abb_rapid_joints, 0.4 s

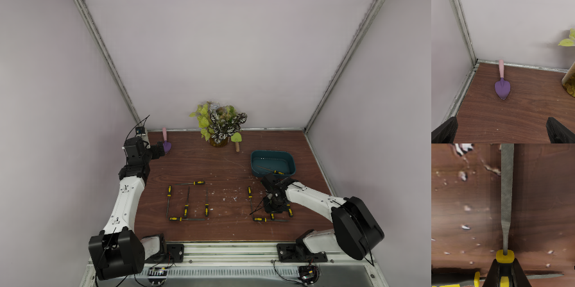R joints 28 81 41 -51 0 29, 175 -211 23, -2 -2 -100, 0 -100 2, 14. L joints 8 71 59 -13 0 0, 400 365 275, 89 13 -44, 14 -99 1, 93. Camera -126 50 897, 65 1 -76, 0 -100 -2
T_ROB_R: MoveAbsJ [28.4,80.7,40.6,-51.5,0.4,29.2], vmax, fine, tool0;
T_ROB_R: g_MoveTo 13.6;
T_ROB_L: MoveAbsJ [8.2,70.7,58.7,-13.4,0.4,0.3], vmax, fine, tool0;
T_ROB_L: g_MoveTo 92.6;

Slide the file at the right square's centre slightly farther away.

T_ROB_R: MoveAbsJ [27.7,82.3,41.0,-48.7,0.3,28.5], vmax, fine, tool0;
T_ROB_R: g_MoveTo 0.0;
